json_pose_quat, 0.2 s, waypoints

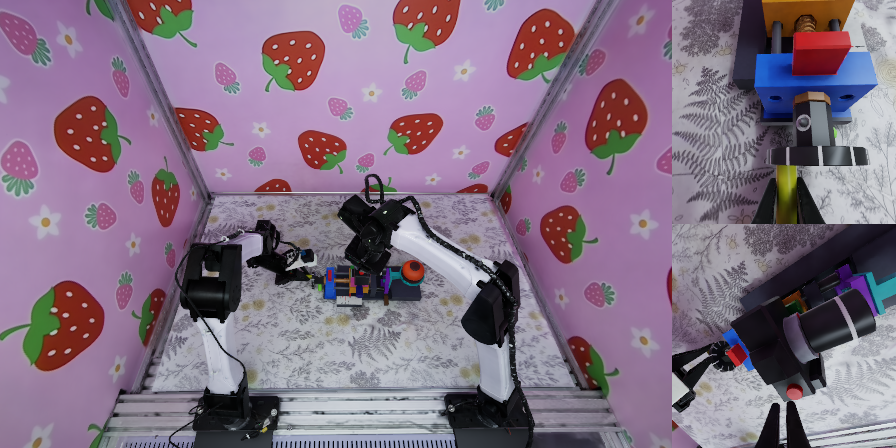R 313 -3 176, 15 15 -98, -51 -83 -20, 5. L 365 158 38, -1 -72 -70, -100 4 -3, 13. Camera -123 66 883, 64 0 -77, -1 -100 0
{"right": {"position": [0.313, -0.003, 0.176], "rotation": [0.091, -0.956, 0.273, -0.051], "gripper": 0.005}, "left": {"position": [0.365, 0.158, 0.038], "rotation": [0.270, 0.636, -0.667, 0.279], "gripper": 0.013}}

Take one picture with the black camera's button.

{"right": {"rotation": [0.092, -0.956, 0.273, -0.050]}, "left": {"position": [0.382, 0.163, 0.050], "rotation": [0.255, 0.640, -0.663, 0.294], "gripper": 0.000}}
